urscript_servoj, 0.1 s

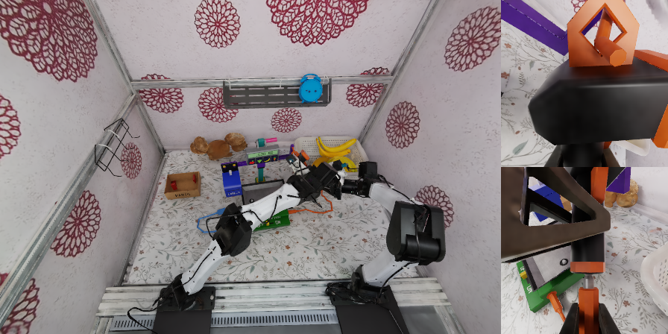R joints -12 96 58 -21 -66 -45, 374 -225 167, 39 85 -35, 87 -47 -17, 15. L joints -58 137 132 -36 -39 -77, 409 -168 209, 85 -17 -50, 23 -74 63, 28. Camera -121 67 881, 64 -1 -77, -3 -100 -2
servoj([-0.2150, 1.6712, 1.0110, -0.3686, -1.1573, -0.7777]) # right
rq_move(213) # right
servoj([-1.0142, 2.3987, 2.3021, -0.6305, -0.6853, -1.3408]) # left
rq_move(177) # left

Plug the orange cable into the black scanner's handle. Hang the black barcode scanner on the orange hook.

servoj([-0.2073, 1.6670, 1.0125, -0.3566, -1.1518, -0.7576]) # right
rq_move(255) # right
rq_move(255) # left
